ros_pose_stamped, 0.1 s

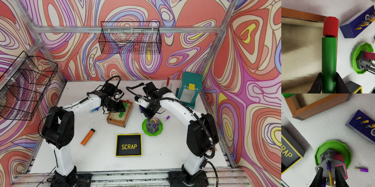R 318 -103 141, 14 24 -96, 78 -63 -4, 22. L 384 55 93, 18 -48 -86, -27 -87 42, 20. Camera -124 -49 874, 64 -2 -77, -3 -100 0
right_pose: {position: {x: 0.3180, y: -0.1029, z: 0.1414}, orientation: {x: -0.895, y: -0.423, z: -0.115, w: 0.077}}
right_gripper: {position: 0.0223}
left_pose: {position: {x: 0.3839, y: 0.0546, z: 0.0930}, orientation: {x: 0.958, y: -0.110, z: 0.123, w: 0.235}}
left_gripper: {position: 0.0200}

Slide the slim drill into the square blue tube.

right_pose: {position: {x: 0.3219, y: -0.1164, z: 0.1477}, orientation: {x: -0.901, y: -0.414, z: -0.116, w: 0.055}}
right_gripper: {position: 0.0217}
left_pose: {position: {x: 0.3849, y: 0.0547, z: 0.0935}, orientation: {x: 0.957, y: -0.110, z: 0.126, w: 0.236}}
left_gripper: {position: 0.0000}
